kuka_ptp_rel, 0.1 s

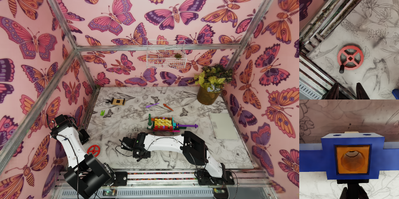R joints 76 128 102 -62 6 76, 125 117 35, 9 1 -100, -1 -100 -1, 11. L joints 43 70 60 -71 -1 -2, 159 454 151, 12 12 -99, 71 -71 -1, 28. Camera -120 61 885, 63 1 -78, -1 -100 -2

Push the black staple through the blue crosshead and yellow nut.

R: PTP_REL {A1 -0.19, A2 0.24, A3 0.34, A4 -0.15, A5 0.03, A6 -0.11}
R: GRIP(9.4)
L: GRIP(26.9)
